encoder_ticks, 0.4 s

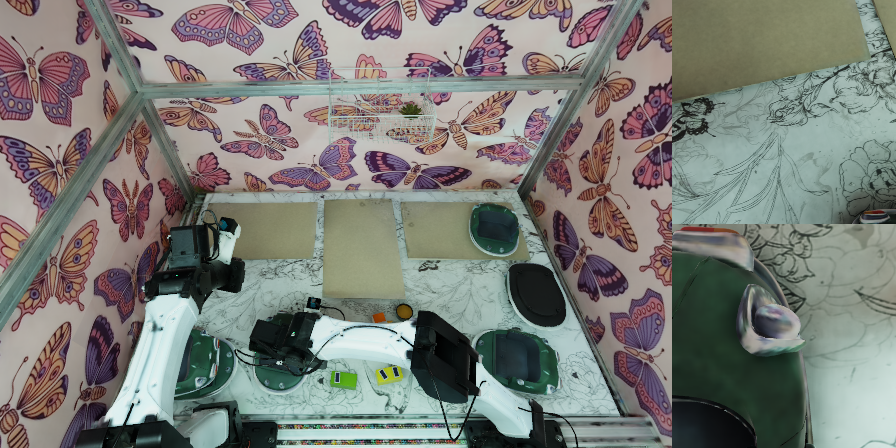R joints 75 135 111 -60 20 82, 185 141 38, 34 1 -94, -15 -99 -6, 20. L joints 5 67 58 -43 12 15, 317 301 204, 63 -15 -76, -23 -97 0, 24. Camera -116 61 883, 63 1 -77, -1 -100 -2
2897,3579,3315,1360,2274,2981,20,2111,2805,2706,1562,2180,2218,24

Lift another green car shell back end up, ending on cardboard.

2878,3517,3345,1299,2263,2934,0,2111,2805,2706,1562,2180,2218,24
